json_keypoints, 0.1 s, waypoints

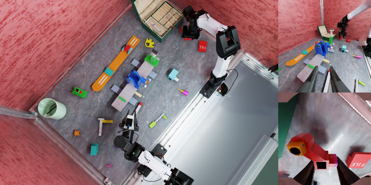R 308 -429 47, -1 0 -100, -84 -55 1, 47. L 256 180 190, 50 -85 -15, -86 -51 0, 26. Camera 149 255 1323, 13 -16 -98, -77 -64 0
{"right": {"points": [308.6, -428.8, 166.8, 335.8, -410.7, 46.6, 280.0, -447.2, 47.0]}, "left": {"points": [195.5, 282.3, 207.6, 236.0, 168.3, 190.2, 276.0, 192.0, 190.2]}}

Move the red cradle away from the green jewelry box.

{"right": {"points": [282.4, -386.2, 179.1, 293.5, -381.0, 59.2, 273.7, -390.0, 58.9]}, "left": {"points": [195.7, 282.2, 207.5, 235.5, 168.0, 190.4, 275.6, 191.4, 190.7]}}
